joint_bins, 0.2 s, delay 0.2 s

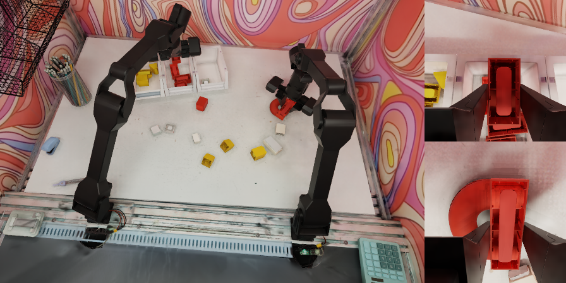R joints 3 129 104 -65 0 39, 431 -278 22, 0 0 -100, -58 -82 -1, 27. L joints -20 138 131 -52 -17 -29, 568 151 110, 57 10 -82, 23 -97 4, 27. Camera -159 -29 811, 47 2 -88, 8 -100 2

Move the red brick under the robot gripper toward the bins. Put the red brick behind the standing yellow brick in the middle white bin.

128 128 128 128 128 128 0 128 129 128 128 128 128 0
